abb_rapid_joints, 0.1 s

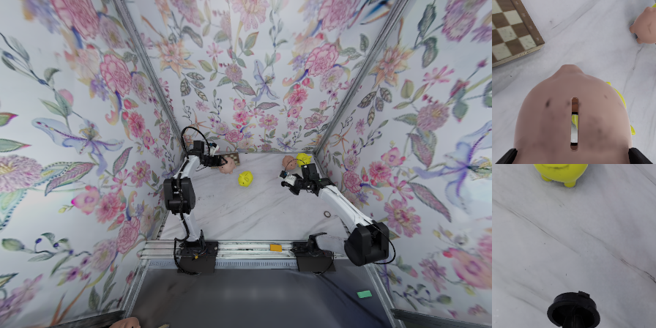R joints 11 73 56 -38 -21 -49, 307 -183 181, 46 45 -76, 86 -45 24, 0. L joints 2 109 92 -42 41 4, 465 215 199, 42 -63 -65, -37 -77 52, 75. Camera -133 55 885, 65 0 -76, 0 -100 0
T_ROB_R: MoveAbsJ [10.6,72.7,55.7,-38.3,-20.9,-49.0], vmax, fine, tool0;
T_ROB_R: g_MoveTo 0.4;
T_ROB_L: MoveAbsJ [1.8,109.0,92.0,-41.9,40.9,4.0], vmax, fine, tool0;
T_ROB_L: g_MoveTo 74.8;

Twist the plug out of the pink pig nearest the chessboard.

T_ROB_R: MoveAbsJ [12.3,80.0,57.4,-46.7,-12.4,-42.3], vmax, fine, tool0;
T_ROB_R: g_MoveTo 0.0;
T_ROB_L: MoveAbsJ [-0.8,105.5,80.5,-27.3,26.4,10.1], vmax, fine, tool0;
T_ROB_L: g_MoveTo 34.1;
